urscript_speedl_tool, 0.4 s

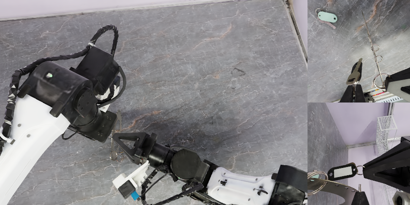R -89 582 110, -91 1 41, 6 -98 17, 2. L -138 562 128, -2 100 -2, 91 1 -41, 2. Camera 741, 0 94 33, 100 0 0

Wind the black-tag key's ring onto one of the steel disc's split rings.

speedl(in_tool([0.000, 0.001, -0.002, 0.00, 0.00, 0.00]), a=5) # right
rq_move(255) # right
speedl(in_tool([0.001, 0.018, -0.002, 0.00, 0.00, 0.00]), a=5) # left
rq_move(255) # left
